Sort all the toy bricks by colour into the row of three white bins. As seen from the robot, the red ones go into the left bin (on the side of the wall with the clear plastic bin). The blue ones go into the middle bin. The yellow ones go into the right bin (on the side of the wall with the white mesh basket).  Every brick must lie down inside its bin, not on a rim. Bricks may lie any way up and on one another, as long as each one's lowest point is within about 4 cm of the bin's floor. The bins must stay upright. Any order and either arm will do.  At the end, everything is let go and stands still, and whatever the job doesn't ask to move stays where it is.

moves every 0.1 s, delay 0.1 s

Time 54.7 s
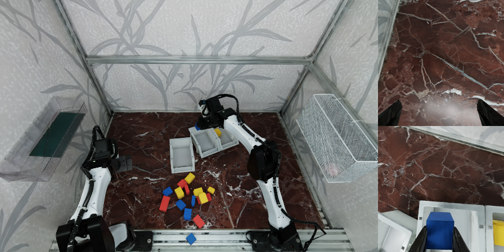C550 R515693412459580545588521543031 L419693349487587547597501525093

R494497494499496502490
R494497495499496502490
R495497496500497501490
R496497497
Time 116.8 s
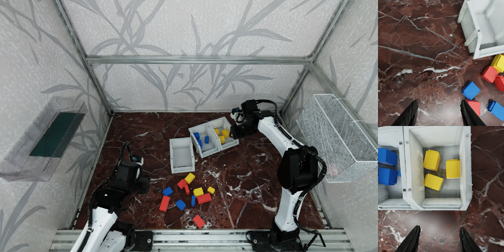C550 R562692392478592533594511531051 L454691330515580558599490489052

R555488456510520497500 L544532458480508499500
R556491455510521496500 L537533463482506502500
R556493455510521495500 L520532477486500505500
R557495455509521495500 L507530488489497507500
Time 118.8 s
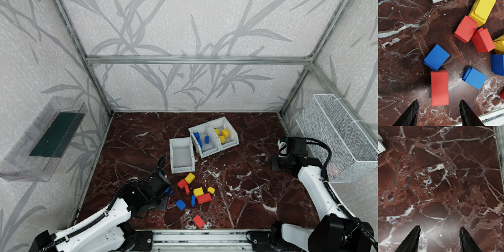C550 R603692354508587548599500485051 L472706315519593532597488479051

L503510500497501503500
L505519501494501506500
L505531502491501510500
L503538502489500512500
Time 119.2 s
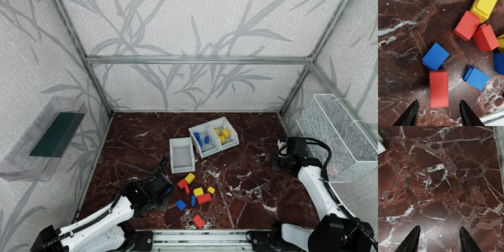C550 R603692354508587548599500485051 L473709315515595528597491478051

L502531503492500509500
L503522503495500506500
L503510504
L502504503
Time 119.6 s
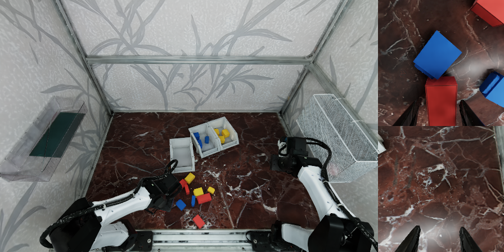C550 R603692354508587548599500485051 L473721314503599516598501478051

L501499502
hold
hold
hold
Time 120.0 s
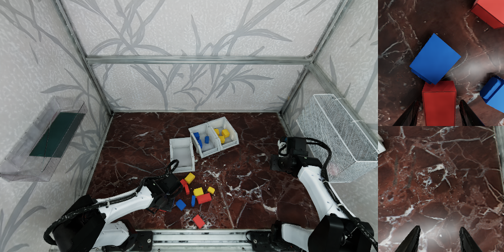C550 R603692354508587548599500485051 L473721315503599516598500478051

hold
L499499500500500500460
L499499500500500500460
L500499500500500500469
L500499500500500500470
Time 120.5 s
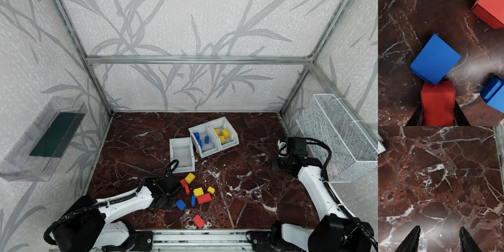C550 R603692354508587548599500485051 L473721315503599517598500478031

L500499500500500500470
L500499500500500500470
L501485502504500495490
L503471503508500491490
L505453513514498485490
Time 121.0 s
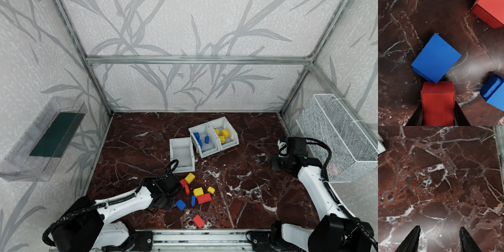C550 R603692354508587548599500485051 L473718315507598520598498478031

L507445521516497483490
L511450540512495487490
L515458555508493492490
L521467569504493494490
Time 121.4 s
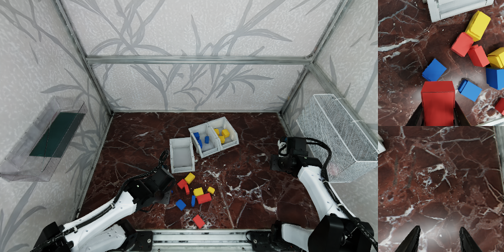C550 R603692354508587548599500485051 L475700326519591537598486484031

L526473575502494495490
L528476580501494493490
L531474585502493491490
L531481586500493492490
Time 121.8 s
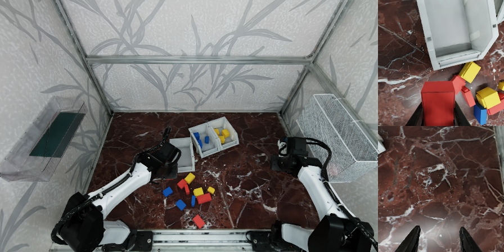C550 R603692354508587548599500485051 L481695347515592536599487493031

L529489583497492493490
L526501575494492494490
L522510568491492495490
L514519544490494497490
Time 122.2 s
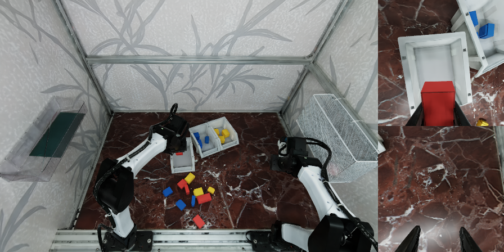C550 R603692354508587548599500485051 L491693378516592536598482503031

L507524524490496498490
L501518505492498498490
L501509501495498498490
L502502503498499497490
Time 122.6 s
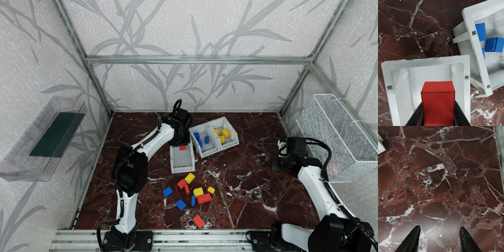C550 R603692354508587548599500485051 L492699383513595528598484508031

L502500505500499497490
L502501505500499497490
L502502505500499497490
L502502505500499497490
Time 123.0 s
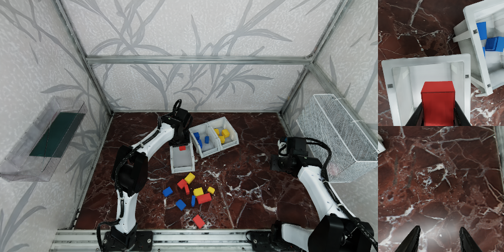C550 R603692354508588548599500485051 L492698383514595528598483508031

L502501504
L502500504
L502499503
L502498503
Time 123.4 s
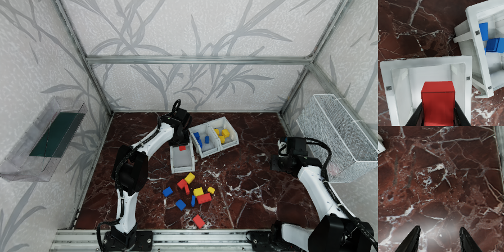C550 R603692354508588548599500485051 L492699383515595527598482509031

L501499502
hold
hold
hold
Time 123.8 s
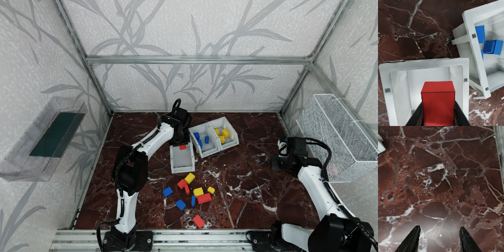C550 R603692354508588548599500485051 L492699384516595529598481509031

hold
L501512500497501501490
L502524501495501502490
L502539501492501504490
L500547499491500505490
L500540498493500504490
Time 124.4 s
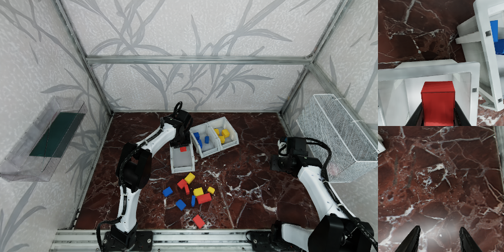C550 R603692354508588548599500485051 L493709385513597522598485510031

L500529498495500503490
L501513499498501501514
L501505498499501500509
L500501498499501500507
